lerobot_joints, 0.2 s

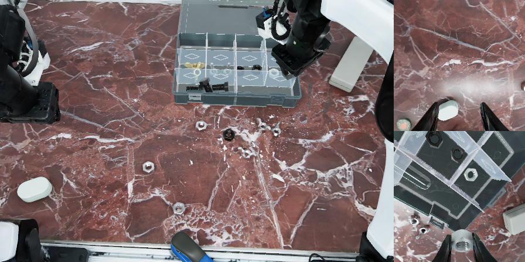R joints 18 117 100 -65 4 -23, 412 -185 109, 17 -2 -99, 64 -76 12, 23. L joints 1 69 56 -61 1 1, 247 305 142, 27 0 -96, 0 -100 0, 49. Camera -124 -5 708, 53 3 -85, 5 -100 0
{"right_j1.pos": 18.2, "right_j2.pos": 116.5, "right_j3.pos": 100.4, "right_j4.pos": -64.7, "right_j5.pos": 4.0, "right_j6.pos": -23.4, "right_grip.pos": 24, "left_j1.pos": 1.5, "left_j2.pos": 69.1, "left_j3.pos": 56.4, "left_j4.pos": -60.7, "left_j5.pos": 0.5, "left_j6.pos": 0.5, "left_grip.pos": 52}

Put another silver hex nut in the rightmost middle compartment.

{"right_j1.pos": 17.9, "right_j2.pos": 124.8, "right_j3.pos": 111.2, "right_j4.pos": -62.0, "right_j5.pos": 8.7, "right_j6.pos": 7.3, "right_grip.pos": 12, "left_j1.pos": 1.5, "left_j2.pos": 69.1, "left_j3.pos": 56.4, "left_j4.pos": -60.7, "left_j5.pos": 0.5, "left_j6.pos": 0.5, "left_grip.pos": 53}
